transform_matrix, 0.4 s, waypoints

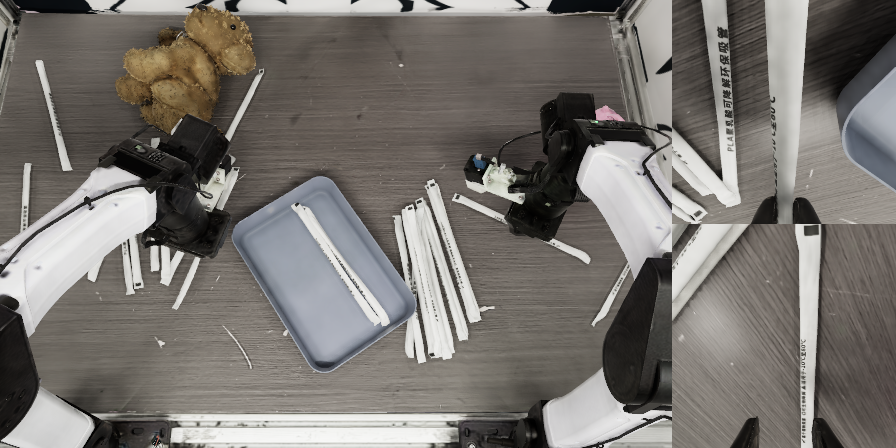R 322 -313 62, -1 3 -100, 87 -50 -3, 27. L 284 170 66, -2 1 -100, -32 -95 0, 7. Camera 52 -29 843, 32 0 -95, 0 -100 0
right matrix: 0.497 0.867 -0.014 0.322 0.867 -0.497 0.032 -0.313 0.021 -0.028 -0.999 0.062; gripper: 0.027
left matrix: 0.946 -0.323 -0.018 0.284 -0.323 -0.946 0.006 0.170 -0.018 0.000 -1.000 0.066; gripper: 0.007

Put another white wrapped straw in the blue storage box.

right matrix: 0.461 0.887 -0.020 0.326 0.887 -0.461 0.005 -0.333 -0.005 -0.020 -1.000 0.050
left matrix: 0.946 -0.323 -0.016 0.285 -0.323 -0.946 0.005 0.170 -0.016 0.000 -1.000 0.066; gripper: 0.006
